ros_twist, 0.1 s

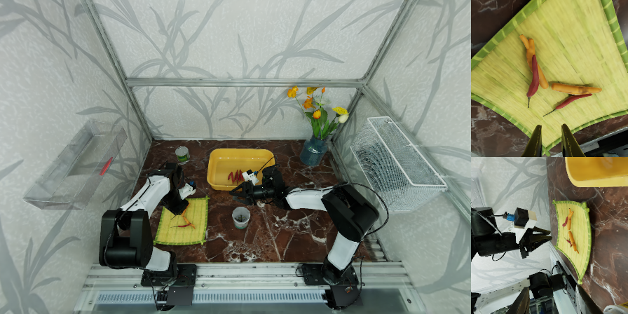R 270 61 144, 1 96 -28, -4 -28 -96, 43. L 225 299 89, -3 1 -100, -58 -82 1, 18. Camera -128 59 868, 64 -1 -76, 0 -100 0

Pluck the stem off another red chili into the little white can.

right_twist: {linear: {x: -0.031, y: 0.010, z: 0.003}, angular: {x: 0.20, y: 0.03, z: 0.01}}
right_gripper: {position: 0.044}
left_twist: {linear: {x: 0.003, y: 0.052, z: -0.022}, angular: {x: 0.04, y: -0.02, z: -0.22}}
left_gripper: {position: 0.019}
